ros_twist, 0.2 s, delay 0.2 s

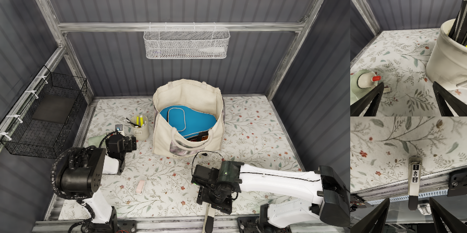R 59 -90 94, -12 9 -99, -32 -95 -5, 79. L 409 312 46, 88 12 -45, 10 -99 -8, 94. Camera -137 53 865, 64 -2 -77, -2 -100 0

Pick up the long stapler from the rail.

right_twist: {linear: {x: 0.001, y: 0.002, z: -0.002}, angular: {x: -0.01, y: -0.01, z: 0.01}}
right_gripper: {position: 0.078}
left_twist: {linear: {x: 0.000, y: 0.000, z: 0.000}, angular: {x: 0.00, y: 0.00, z: 0.00}}
left_gripper: {position: 0.094}
